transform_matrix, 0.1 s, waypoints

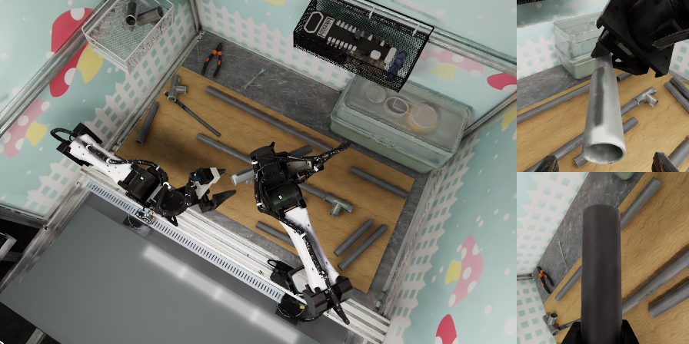R 270 -81 289, 72 15 -68, -49 -58 -65, 27. L 120 27 314, 80 -54 -27, -57 -82 -1, 60. Camera -76 -184 1206, 28 16 -95, 49 -87 0
right matrix: 0.490 -0.492 0.720 0.270 -0.800 -0.582 0.147 -0.081 0.346 -0.647 -0.679 0.289; gripper: 0.027
left matrix: 0.213 -0.567 0.795 0.120 -0.161 -0.823 -0.544 0.027 0.964 -0.012 -0.267 0.314; gripper: 0.060

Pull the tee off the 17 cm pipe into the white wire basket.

right matrix: 0.501 -0.486 0.716 0.271 -0.793 -0.589 0.156 -0.078 0.346 -0.646 -0.680 0.288; gripper: 0.000
left matrix: 0.216 -0.564 0.797 0.121 -0.163 -0.826 -0.540 0.028 0.963 -0.013 -0.270 0.313
